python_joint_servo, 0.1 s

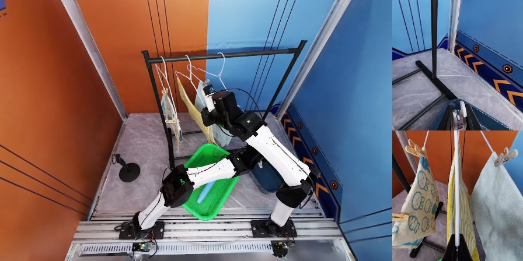R joints 44 102 121 -47 15 6, 386 11 399, 80 40 -44, 46 -89 4, 3. L joints -67 130 115 -3 -26 -16, 320 -273 239, 73 -62 -28, -61 -78 13, 16. Camera -129 54 877, 64 -1 -77, -1 -100 0
right.servo_j([0.768, 1.789, 2.120, -0.824, 0.258, 0.111])
right.gripper.move(0.003)
left.servo_j([-1.166, 2.262, 2.015, -0.061, -0.453, -0.288])
left.gripper.move(0.016)

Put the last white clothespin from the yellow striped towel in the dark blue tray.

right.servo_j([0.798, 1.806, 2.123, -0.812, 0.325, 0.161])
right.gripper.move(0.000)
left.servo_j([-1.166, 2.373, 2.178, -0.183, -0.326, -0.232])
left.gripper.move(0.000)
